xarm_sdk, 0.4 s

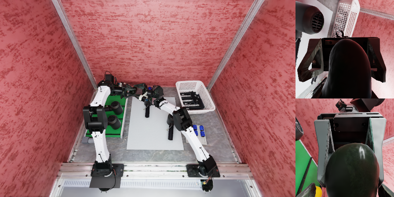R 502 154 219, 5 97 23, 30 -23 92, 76. L 476 163 233, 19 -93 -32, 30 -25 92, 44. Camera -119 57 893, 63 0 -78, 0 -100 1
right.set_servo_cartesian([502.2, 154.3, 218.8, 76.1, -17.9, -178.6])
right.set_gripper_position(708)
left.set_servo_cartesian([475.8, 162.8, 233.0, 109.1, 13.3, 16.0])
left.set_gripper_position(413)

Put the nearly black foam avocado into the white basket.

right.set_servo_cartesian([500.9, 156.4, 221.1, 75.9, -17.3, -178.6])
right.set_gripper_position(665)
left.set_gripper_position(258)
